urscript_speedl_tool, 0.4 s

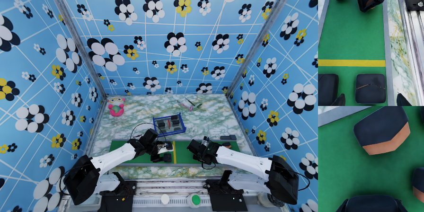R 254 838 275, 13 94 31, 94 -1 -35, 52. L 30 786 267, 70 71 -2, 0 -3 -100, 63. Camera 893, -1 77 63, 100 1 0

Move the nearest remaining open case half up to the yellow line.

speedl(in_tool([0.028, -0.022, -0.052, 0.09, -0.09, -0.37]), a=5) # right
rq_move(150) # right
speedl(in_tool([0.000, 0.000, 0.000, 0.00, 0.00, 0.00]), a=5) # left
rq_move(82) # left
